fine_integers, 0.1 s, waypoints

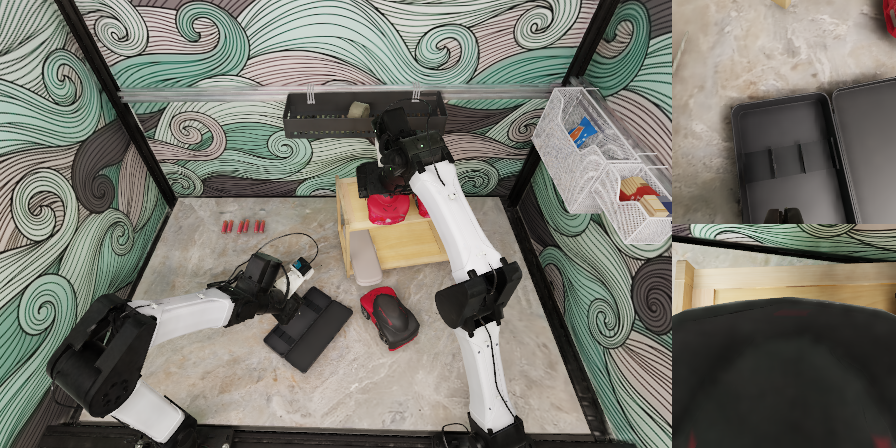R 481 -110 295, 56 15 -81, 17 -98 -6, 84. L 312 91 63, 42 -46 -78, -71 -71 4, 3. Camera -128 -43 859, 66 5 -75, 3 -100 -4
48137,-11025,29487,-28857,-2234,-9097,8446,31170,9124,6333,25225,-10264,8580,347

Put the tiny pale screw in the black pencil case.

50579,-10193,27611,-29203,-2556,-9711,6850,31197,9080,5229,25508,-10658,8049,0
